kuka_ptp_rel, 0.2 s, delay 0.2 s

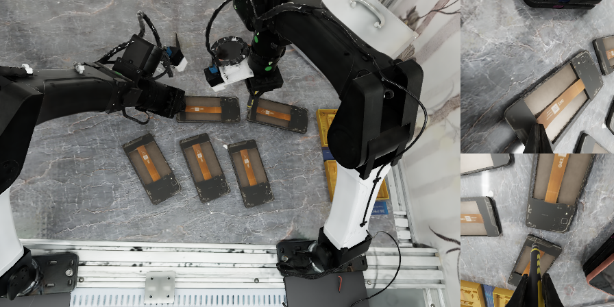R joints 21 121 106 -80 1 -78, 362 -164 102, -9 -5 -99, 98 16 -10, 14. L joints -31 117 68 -8 25 -13, 365 0 22, 20 -61 -77, -51 -73 45, 0. Camera -8 10 707, 34 -17 -93, -6 -99 15

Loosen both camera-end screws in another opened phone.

R: PTP_REL {A1 -0.25, A2 0.10, A3 -0.01, A4 0.00, A5 -0.37, A6 5.46}
R: GRIP(0.0)
L: PTP_REL {A1 -0.02, A2 -0.74, A3 1.61, A4 -2.31, A5 -0.07, A6 -0.03}
